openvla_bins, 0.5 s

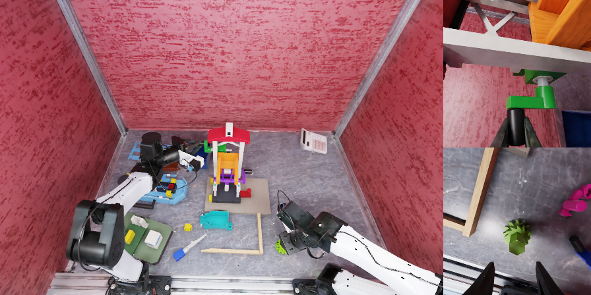R 233 326 776, -7 49 87, 94 -25 22, 45. L -88 -13 839, 79 -34 50, -2 81 58, 18. Camera 898, 1 -65 -76

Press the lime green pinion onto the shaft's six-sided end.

128 128 128 128 128 128 119 138 128 128 128 128 128 0
